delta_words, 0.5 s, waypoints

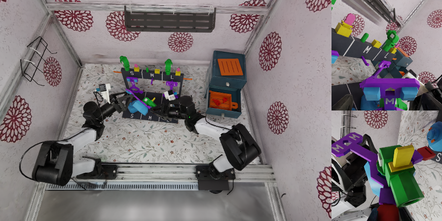R -48 772 417, -95 21 21, 25 96 13, 23. L -176 722 474, 75 -6 66, 48 -63 -61, 85. Camera 972, 1 88 48, 100 -2 0

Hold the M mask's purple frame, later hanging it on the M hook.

R right 0 close 23 L right 6 up 9 away 9 tipaway 1 ccw 1 tipright 1 open 1
